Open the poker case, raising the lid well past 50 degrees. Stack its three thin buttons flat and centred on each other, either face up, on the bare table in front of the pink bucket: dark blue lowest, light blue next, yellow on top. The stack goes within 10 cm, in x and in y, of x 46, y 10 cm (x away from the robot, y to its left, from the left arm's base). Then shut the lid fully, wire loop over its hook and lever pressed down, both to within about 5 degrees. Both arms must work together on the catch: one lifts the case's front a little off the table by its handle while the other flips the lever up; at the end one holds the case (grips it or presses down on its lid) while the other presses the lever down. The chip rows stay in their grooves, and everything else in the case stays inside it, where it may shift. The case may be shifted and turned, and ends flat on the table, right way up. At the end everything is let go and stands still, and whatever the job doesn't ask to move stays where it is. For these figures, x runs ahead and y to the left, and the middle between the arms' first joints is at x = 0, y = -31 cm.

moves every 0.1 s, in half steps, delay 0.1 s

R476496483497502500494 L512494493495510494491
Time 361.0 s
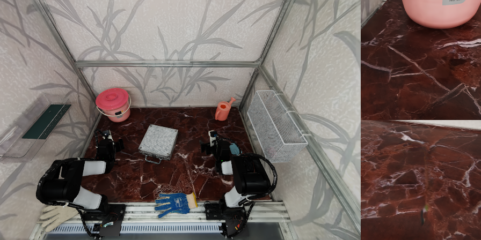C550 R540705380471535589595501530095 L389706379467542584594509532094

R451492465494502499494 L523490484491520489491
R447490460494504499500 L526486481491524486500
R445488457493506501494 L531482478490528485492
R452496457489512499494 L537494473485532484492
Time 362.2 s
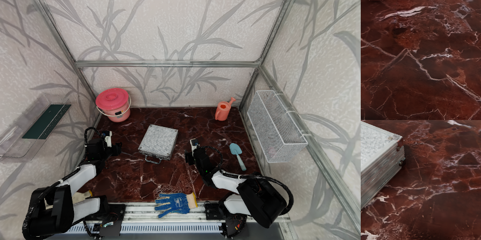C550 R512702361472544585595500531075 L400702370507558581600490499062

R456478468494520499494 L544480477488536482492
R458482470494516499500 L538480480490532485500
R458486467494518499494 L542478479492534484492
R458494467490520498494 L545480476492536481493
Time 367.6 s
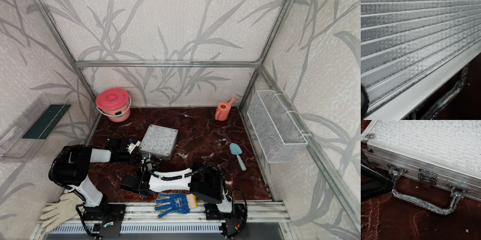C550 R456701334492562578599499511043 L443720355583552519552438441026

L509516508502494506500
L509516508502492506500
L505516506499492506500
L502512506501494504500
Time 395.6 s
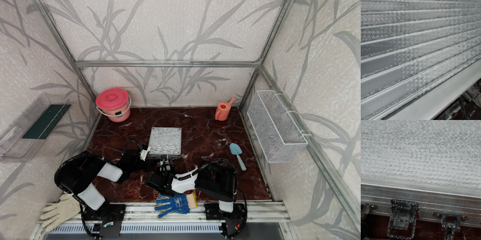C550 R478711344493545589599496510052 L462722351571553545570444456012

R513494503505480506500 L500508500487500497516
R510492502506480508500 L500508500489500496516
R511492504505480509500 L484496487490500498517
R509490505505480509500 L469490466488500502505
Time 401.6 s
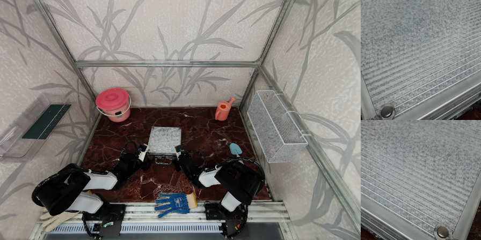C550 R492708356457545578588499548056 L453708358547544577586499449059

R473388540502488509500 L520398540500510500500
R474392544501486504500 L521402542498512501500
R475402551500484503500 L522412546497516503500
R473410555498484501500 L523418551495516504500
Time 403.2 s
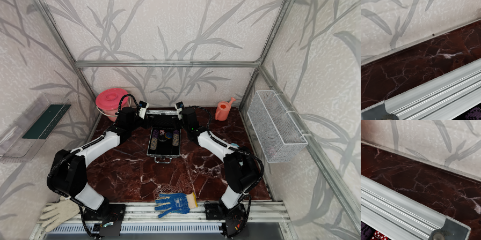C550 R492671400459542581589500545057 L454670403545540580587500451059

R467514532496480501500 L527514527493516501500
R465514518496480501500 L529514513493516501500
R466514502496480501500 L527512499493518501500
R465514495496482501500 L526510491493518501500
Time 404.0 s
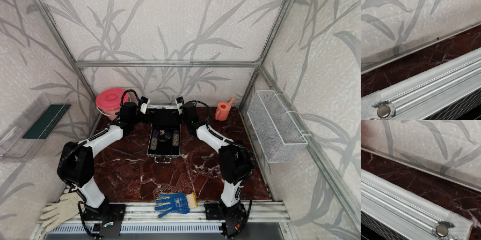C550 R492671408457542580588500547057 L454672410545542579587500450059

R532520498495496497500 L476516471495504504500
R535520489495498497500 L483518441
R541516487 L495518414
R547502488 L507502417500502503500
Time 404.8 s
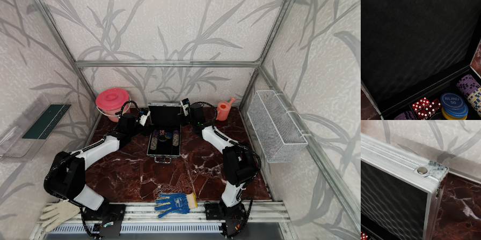C550 R500674407456545578587502549057 L454681393547550573585499447058

R535498495 L533552471476494515500
R533496496 L538566474471494518500
R530496496 L539574481467492519500
R526496494 L537570485470492520500
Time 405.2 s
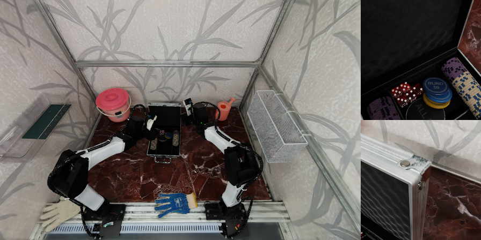C550 R503674407455545577587502549057 L462689388544560567584499446055

R522496495 L532566489473492517494
R517496496 L525562493477492516494
R516496497 L519554498480492514500
R516496497 L513540500486494511500
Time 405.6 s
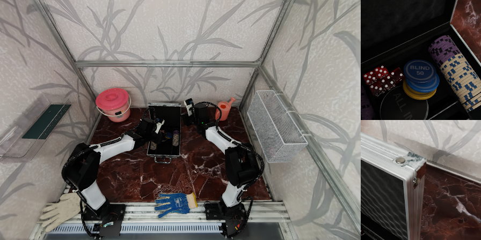C550 R505674406455545577587502550057 L468700386538571559585498447050

R514496499 L507530505491494508500
R509498498 L505524509495496507500
R503502497 L504522512497496505500
R502504499 L504518512
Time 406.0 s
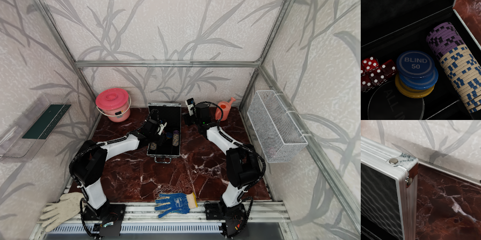C550 R506673406456544578587501549057 L470706386535575556586498449050

R500504500 L506512513
L508508516
L510506518
L510506518
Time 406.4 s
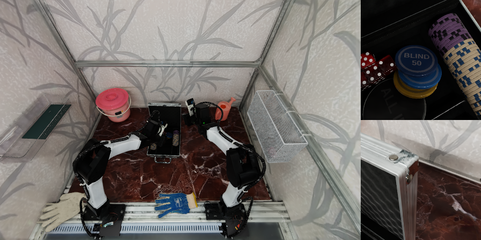C550 R506673406456545578587501549057 L470710386534577555586498449050

L509500514
L507496512
L507492512
L504492512
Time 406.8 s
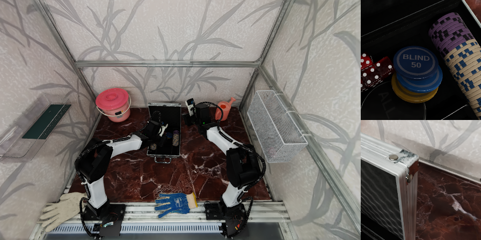C550 R506673406456545578587501549057 L471711387534576555586498449050

L504494512
L503494510
L503496507
hold
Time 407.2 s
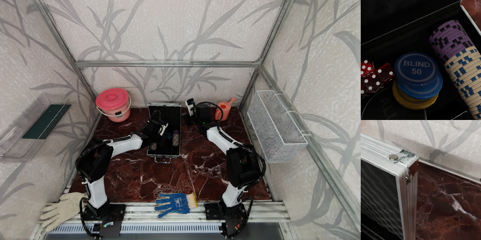C550 R506673406456545578587501549057 L471710388534576556586498449050

hold
L497504497
L497504497
L497504497
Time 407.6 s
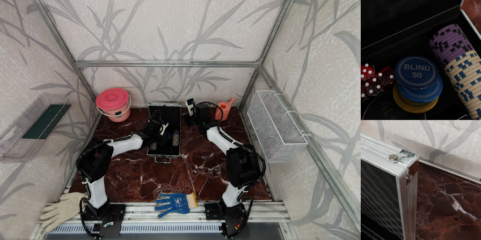C550 R506673406456545578587501549057 L472710389534575557586499450050

L497504497
L497502497
hold
hold
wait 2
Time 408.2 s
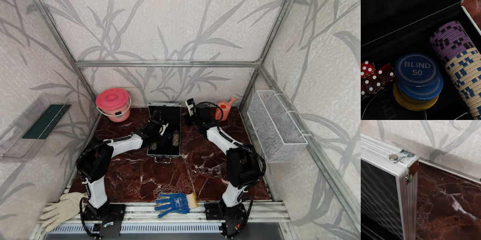C550 R506673406456545578587501549057 L471710388533576556587499450050

L510504522497512503500
L523508544494524508500
L531512554492534509500
L523518548490536510500
L513522528488534510500
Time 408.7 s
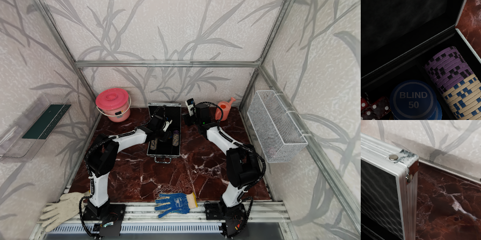C550 R506673406456545578587501549057 L476710396536577552582501443050

L507528512489526509500
L506532501492520506500
L503532495493514503500
L502526496496510501500
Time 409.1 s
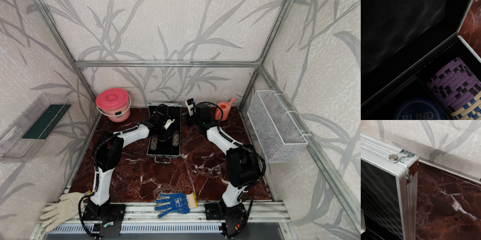C550 R506673406456545578587501549057 L478714400538581546576502435050

L500520500497508500500
L500516503499506498500
L500518503
L500522503
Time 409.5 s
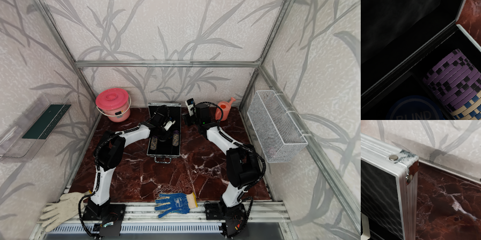C550 R506673406456545578587501549057 L478717399538582543574501433050

L498516504
L498512504
L498510501
L498510501
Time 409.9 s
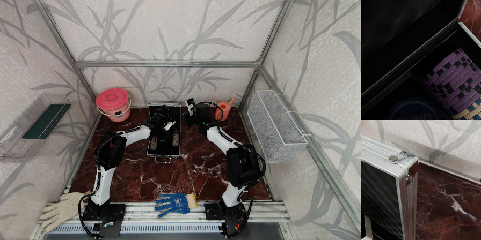C550 R506673406456545578587501549057 L479718399538582543574501433050

L497512500
L497512500
L496512498
L499506498
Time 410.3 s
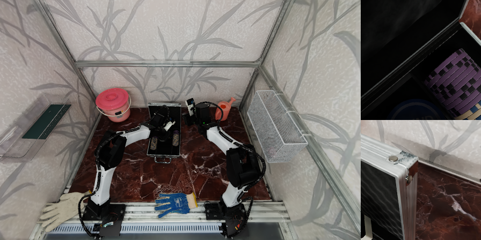C550 R506673406456545578587501549057 L478718400539581543573501432050

L497506497
L497506497
L497504497
L497506497
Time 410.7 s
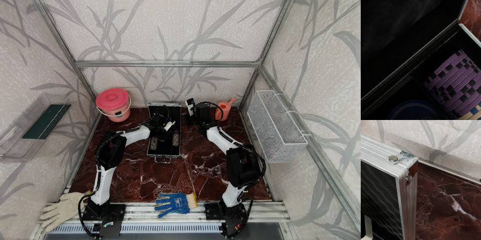C550 R506673406456545578587501549057 L479719400540581543573501431050

L497504497
L497504497
L497504497
L497504497
L497504497
L497504497
L497504497
L497504497
L497504497
L497504497
L497504497
L497504497
L497504497
L499504498
L498500501500500500506
L500496503500500500506
L497498503
L495498504
L494502502
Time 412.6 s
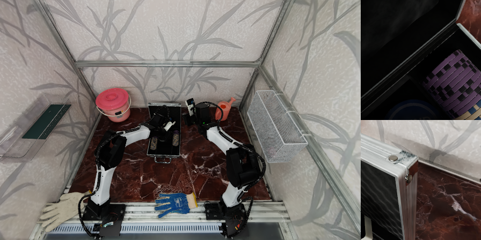C550 R506673406456545578587501549057 L479719400541581543572500431055

L493504501
L493504501
L493504501
L493504501
L493504501
L493504501
L493504501
L494504499
L494504499
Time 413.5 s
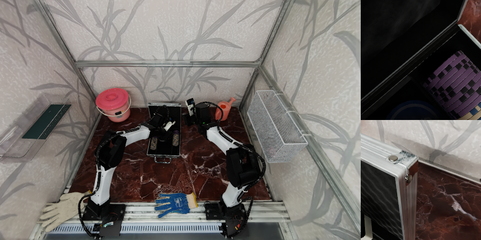C550 R506673406456545578587501549057 L479719400541581543572500431055

L496504498
L496504498
L496504498
L497504497
L497504497
L497504497
L497504497
L497502497
L499500498
L497500500498500501495
L498498501498500501495
L500498500498500501494
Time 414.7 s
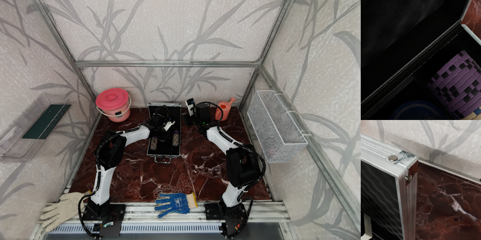C550 R506673406456545578587501549057 L478719401541580544573501431052

L502498499498500501494
L502498499498500501494
L503498497498500501494
L506498498498500501494
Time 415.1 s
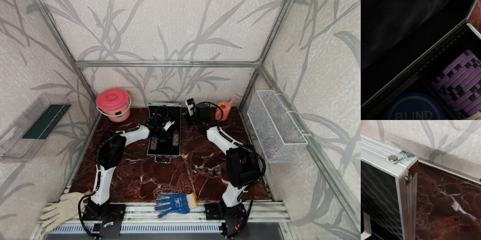C550 R506673406456545578587501549057 L478719401540580544573501432044

L506498498498500501494
L506498498500502500494
L506498498500502500494
L506498498500502500494
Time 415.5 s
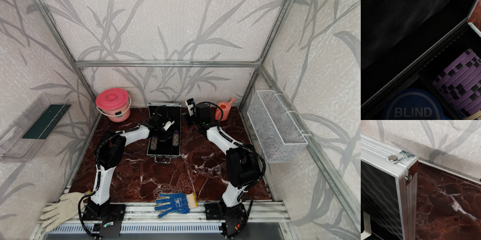C550 R506673406456545578587501549057 L477719401540581544573501432039

L506498498500500500495
L506498498500502500507
L507492499
L510484502
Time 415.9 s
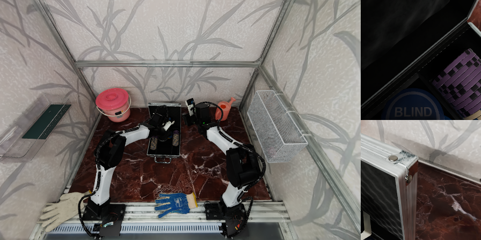C550 R506673406456545578587501549057 L477719401539581544573501432038

L509468498
L508454494
L507434489505502496507
L506412485506502495500
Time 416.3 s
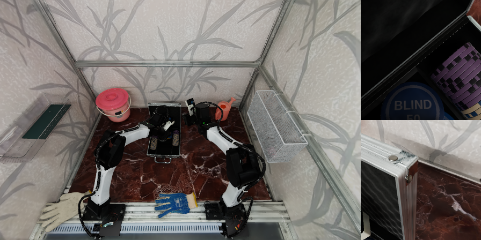C550 R506673406456545578587501549057 L477718400538583541573500432035

L507416489507502497500
L510422497511502494507
L516430510516500492500
L518432516518500490500
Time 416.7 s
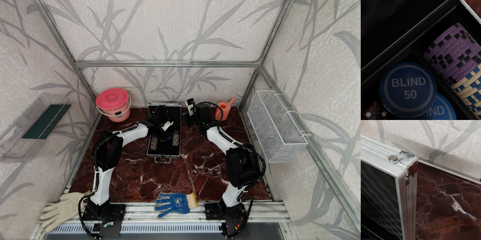C550 R506673406456545578587501549057 L475716396536586537573498432032

L518432516518500490507
L517432517518500490500
L518436519518500490500
L519446520515502490507
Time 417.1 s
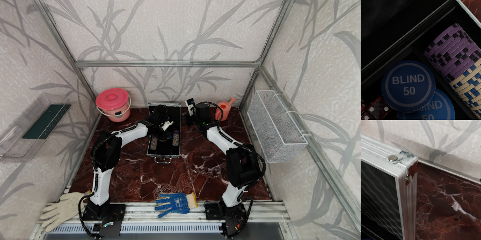C550 R506673406456545578587501549057 L474714396536585538573499432029

L517466517512502493500
L515480516508502494500
L511488514506500495507
L509490511505500496500
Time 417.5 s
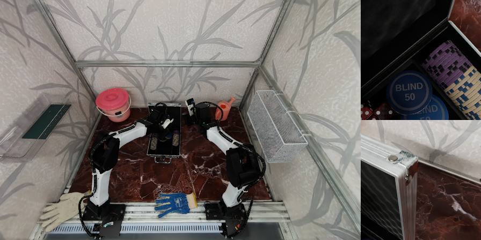C550 R506673406456545578587501549057 L476709397538583541573500432026

L505496509
L503500503502500499507
hold
L499506498
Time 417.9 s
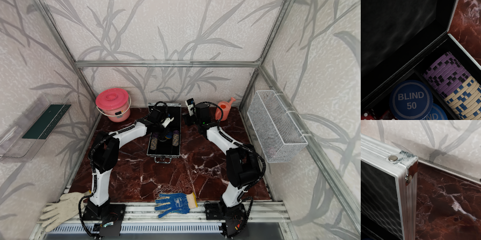C550 R506673406456545578587501549057 L477707399539581544573501432022

L497508497498500501507
L497508497
L497508497
L497508497498500501507
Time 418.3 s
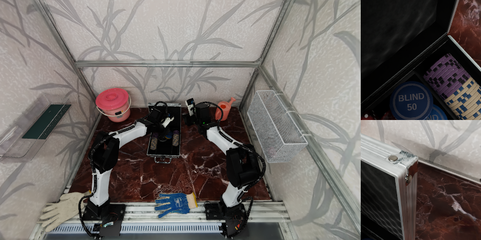C550 R506673406456545578587501549057 L477707399540581544573501432019

L497508497
L497508497
L497506497498500501507
L497506497
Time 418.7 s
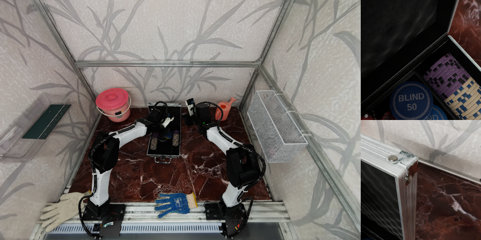C550 R506673406456545578587501549057 L477707399540581544573501432016

L497506497
L497506497498500501507
L497506497
L499506498
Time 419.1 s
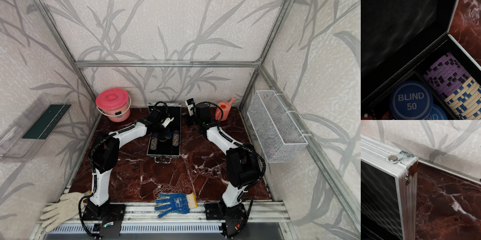C550 R506673406456545578587501549057 L477707398539581544573501432013

L499502498498500501507
hold
hold
L500502500498500501507
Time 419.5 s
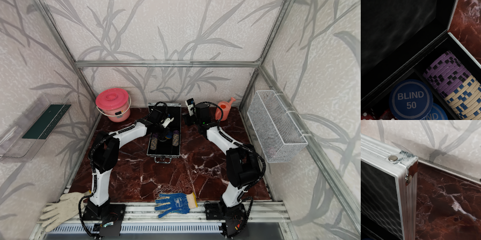C550 R506673406456545578587501549057 L477708398539581543573501432010

hold
hold
L500500500500500500507
hold
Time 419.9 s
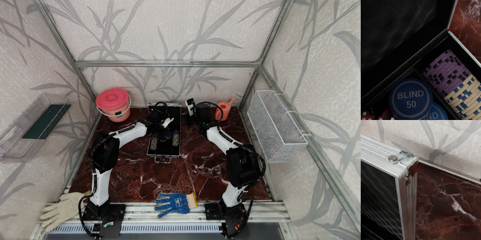C550 R506673406456545578587501549057 L477708398539581543573501432007

hold
L501500502500500500507
hold
hold
